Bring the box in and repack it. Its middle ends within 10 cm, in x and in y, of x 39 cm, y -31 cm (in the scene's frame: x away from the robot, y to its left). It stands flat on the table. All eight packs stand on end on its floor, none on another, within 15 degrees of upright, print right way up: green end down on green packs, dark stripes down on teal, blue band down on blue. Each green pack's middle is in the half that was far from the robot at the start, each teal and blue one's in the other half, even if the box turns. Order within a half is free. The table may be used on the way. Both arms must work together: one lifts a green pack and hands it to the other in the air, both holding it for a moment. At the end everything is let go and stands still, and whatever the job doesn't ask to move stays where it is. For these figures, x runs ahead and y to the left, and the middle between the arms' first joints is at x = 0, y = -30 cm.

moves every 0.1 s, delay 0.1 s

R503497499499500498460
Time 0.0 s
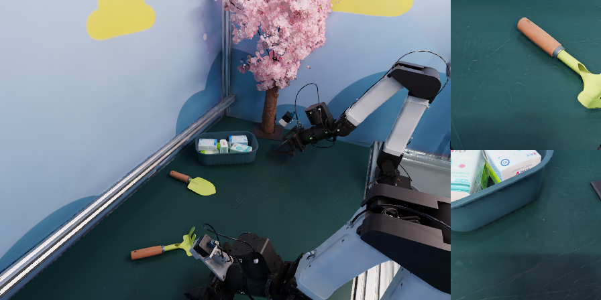C534 R554649482426557535544502590094 L485650344420547536539496592095

R505493497498500497460
R506474496499499496467
R505453496500499497487
R494444493502494493493
R487451488503489487500
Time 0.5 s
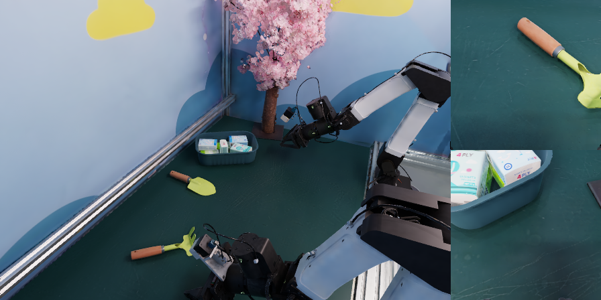C534 R555641481427559534544502590043 L485650344420547536539496592095

R476478479503482476500
R471499473504477468500
R466514470505474462500
R466517470506473460500
R469511473506475465500
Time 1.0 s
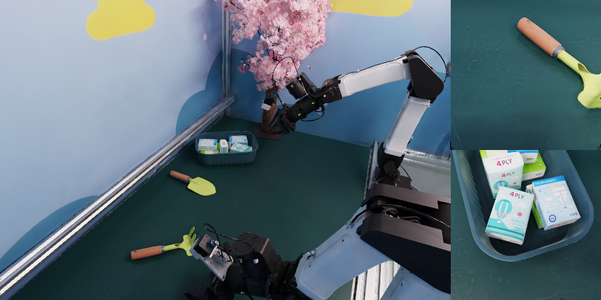C534 R538629474436574521519489598043 L485650344420547536539496592095

R474507477506477469500
R485506484505483476500
R492505489504488482500
R502506493502493488500
R506505495501496492500
